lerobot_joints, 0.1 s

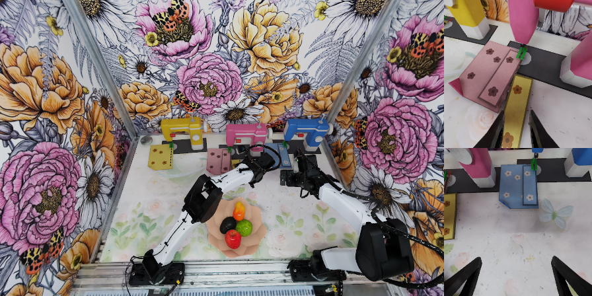R joints 9 77 48 -24 6 9, 351 -260 132, 62 1 -78, -2 -100 -3, 94. L joints -49 142 120 -45 -47 -60, 452 -37 80, 73 27 -63, 35 -94 1, 34. Camera -136 68 912, 64 -2 -76, -2 -100 0
{"right_j1.pos": 8.7, "right_j2.pos": 77.0, "right_j3.pos": 48.3, "right_j4.pos": -23.6, "right_j5.pos": 5.7, "right_j6.pos": 9.2, "right_grip.pos": 99, "left_j1.pos": -49.3, "left_j2.pos": 142.0, "left_j3.pos": 120.3, "left_j4.pos": -44.5, "left_j5.pos": -46.8, "left_j6.pos": -60.1, "left_grip.pos": 36}

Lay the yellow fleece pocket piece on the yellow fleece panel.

{"right_j1.pos": 8.7, "right_j2.pos": 77.0, "right_j3.pos": 48.3, "right_j4.pos": -23.6, "right_j5.pos": 5.7, "right_j6.pos": 9.2, "right_grip.pos": 99, "left_j1.pos": -49.6, "left_j2.pos": 142.6, "left_j3.pos": 120.4, "left_j4.pos": -44.4, "left_j5.pos": -47.9, "left_j6.pos": -60.0, "left_grip.pos": 36}
